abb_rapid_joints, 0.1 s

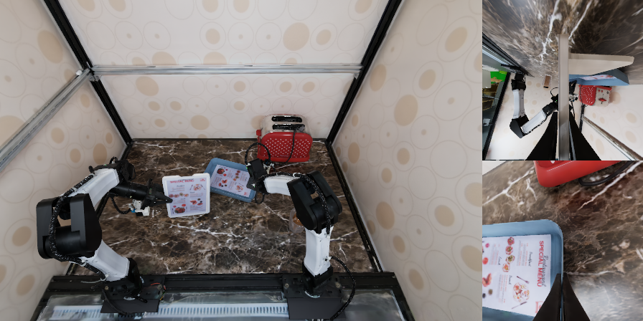R joints 27 111 63 -10 17 44, 418 -145 35, 57 -3 -82, -31 -93 -19, 2. L joints 9 92 62 -66 55 -95, 271 212 155, 8 -82 -57, 96 21 -17, 14. Camera -147 -51 861, 65 -1 -76, -1 -100 1
T_ROB_R: MoveAbsJ [27.3,110.9,62.7,-9.8,16.6,43.7], vmax, fine, tool0;
T_ROB_R: g_MoveTo 2.4;
T_ROB_L: MoveAbsJ [9.4,92.2,61.6,-65.8,55.2,-94.8], vmax, fine, tool0;
T_ROB_L: g_MoveTo 13.8;

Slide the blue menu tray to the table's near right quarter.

T_ROB_R: MoveAbsJ [27.3,110.9,62.7,-9.7,16.5,43.6], vmax, fine, tool0;
T_ROB_R: g_MoveTo 0.0;
T_ROB_L: MoveAbsJ [2.9,89.2,77.7,-77.2,39.0,-99.3], vmax, fine, tool0;
T_ROB_L: g_MoveTo 0.0;
